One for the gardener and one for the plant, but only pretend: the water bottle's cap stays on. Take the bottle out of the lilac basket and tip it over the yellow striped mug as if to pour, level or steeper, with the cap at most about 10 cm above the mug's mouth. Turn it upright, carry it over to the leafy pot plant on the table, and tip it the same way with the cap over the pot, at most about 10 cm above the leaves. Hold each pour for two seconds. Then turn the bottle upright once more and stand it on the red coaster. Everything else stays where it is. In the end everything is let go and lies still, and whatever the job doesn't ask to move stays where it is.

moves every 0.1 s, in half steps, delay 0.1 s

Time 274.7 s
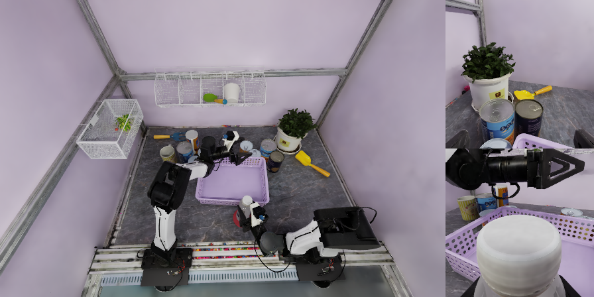C552 R519686322461503592592503539087 L526666383596498527527498404088

R496502498
R498502498
R498502498
R498502498
R505500486500496496500
R512496473498494496500
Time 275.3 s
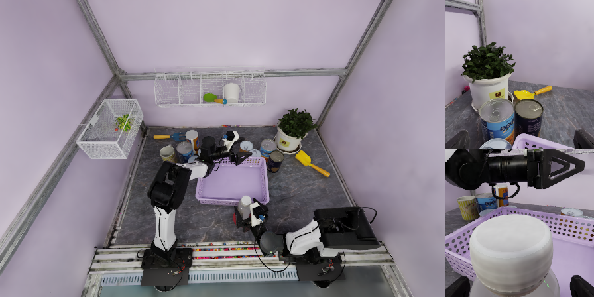C552 R519686322461503592592502539088 L526666383596498527527498404088

R521492455498490494500
R526490448499490492500
R532498452499494488500
R526506470499500488500
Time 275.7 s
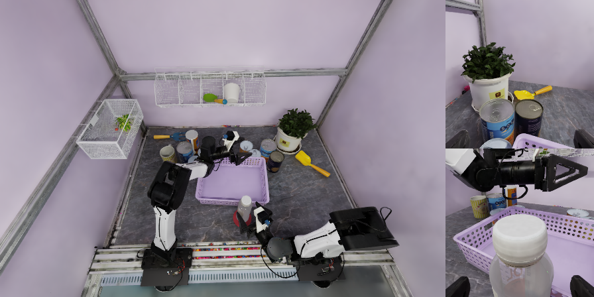C552 R521682314452504588588503547088 L526666383596498527527498404088

R526512476501502486500
R524514480501504486500
R524510480501502488500
R521504486501502492500
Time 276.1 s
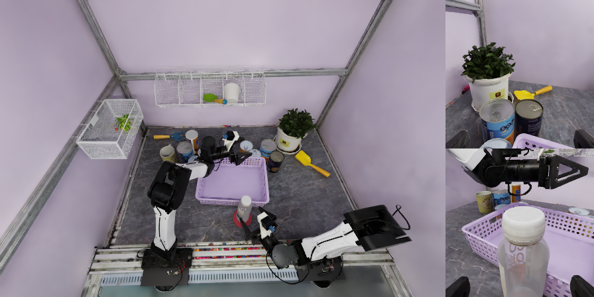C552 R523683310451506587587500549088 L526666383596498527527498404088

R521504488501504492500
R519508487503504492500
R519506487503504492500
R517504489503504492500
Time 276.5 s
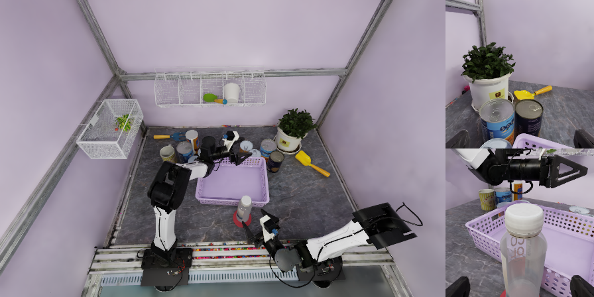C552 R525682307449507586586499551088 L526666383596498527527498404088

R517502493502504494500
R512502499502504496500
R508502501502506496500
R508502503502506498500
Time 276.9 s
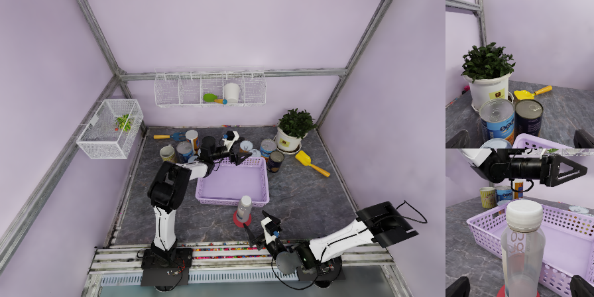C552 R526683306449508585586497552088 L526666383596498527527498404088

R508502503
R506500500
R504500500
hold
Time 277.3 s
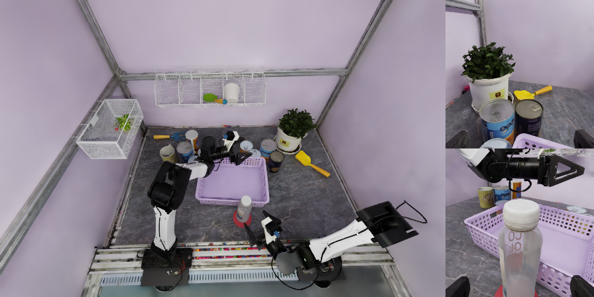C552 R527683306450508586586497550088 L526666383596498527527498404088

hold
hold
hold
hold
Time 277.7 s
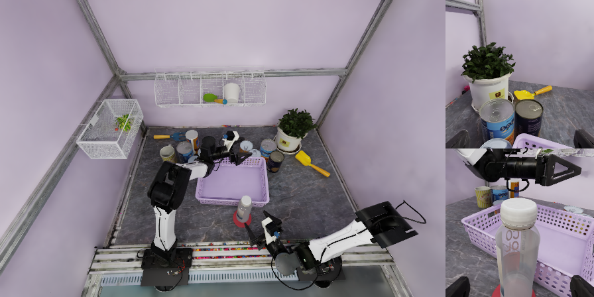C552 R527683306451507587587496549088 L526666383596498527527498404089

hold
hold
hold
hold
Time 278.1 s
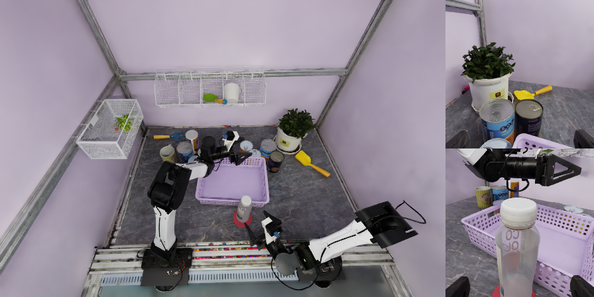C552 R527683306451507587587496549088 L526666383596498527527498404088

hold
hold
hold
hold
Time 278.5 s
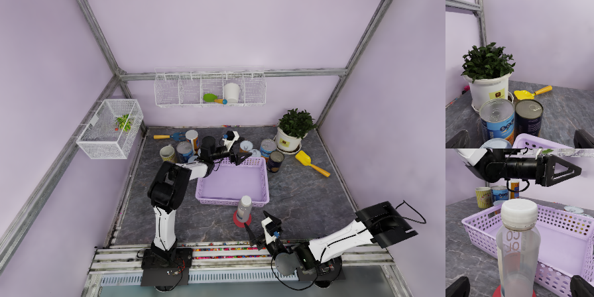C552 R527683306451507587587496549088 L526666383596498527527498404089

hold
hold
hold
hold
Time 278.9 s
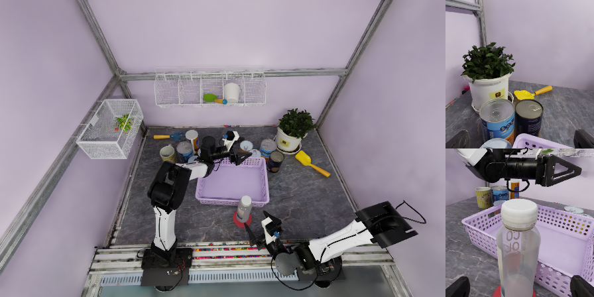C552 R527683306451507587587496549088 L526666383596498527527498404089

done
